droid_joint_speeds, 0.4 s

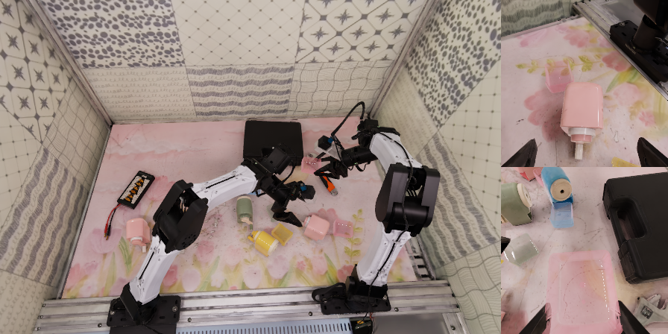R joints -11 113 88 -64 -50 -87, 393 -249 140, 16 74 -65, 97 -23 -2, 54. L joints -50 131 106 -38 50 57, 239 -175 117, -42 -72 -55, -87 49 2, 84. Camera -100 9 906, 55 -3 -84, -5 -100 0

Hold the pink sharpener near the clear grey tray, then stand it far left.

[0.00, 0.00, 0.00, 0.00, 0.00, 0.00, 0.63, 0.00, -0.01, -0.01, 0.01, 0.00, 0.00, 0.10]
